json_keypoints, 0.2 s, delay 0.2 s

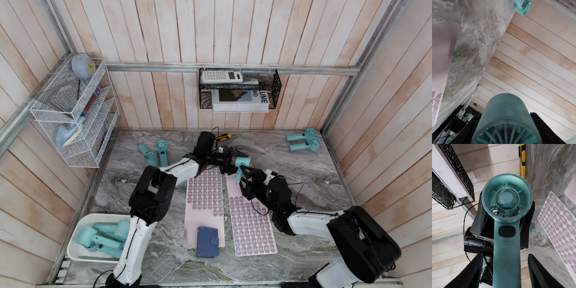R 375 -80 165, 82 55 -18, -27 9 -96, 57. L 444 -95 141, -2 -98 -21, 49 -19 85, 53. Camera -93 48 896, 64 -3 -76, -2 -100 3
{"right": {"points": [277.5, -146.0, 186.1, 385.8, -83.5, 201.8, 365.0, -76.3, 128.0]}, "left": {"points": [446.2, 21.8, 166.0, 461.8, -102.5, 172.1, 425.7, -88.4, 109.7]}}

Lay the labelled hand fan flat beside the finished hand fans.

{"right": {"points": [284.2, -141.7, 183.6, 387.6, -78.2, 179.8, 377.4, -74.3, 144.5]}, "left": {"points": [445.0, 21.7, 167.2, 450.6, -98.7, 156.0, 434.9, -92.6, 128.6]}}
